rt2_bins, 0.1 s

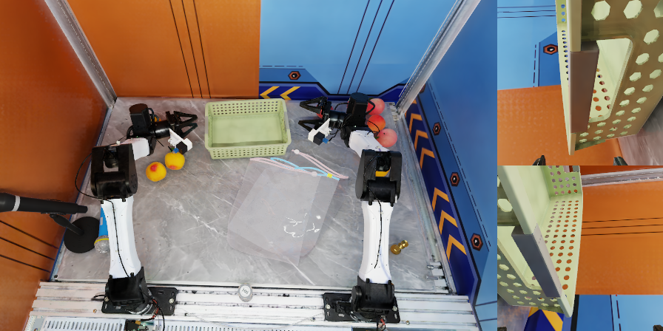R 606 -170 108, 28 96 -9, 8 7 99, 86. L 583 217 81, 44 -89 -14, -4 13 -99, 40. Camera -99 -11 933, 51 3 -86, 3 -100 -1

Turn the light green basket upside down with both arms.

0 127 128 126 128 128 128 15 128 128 128 128 128 128 147
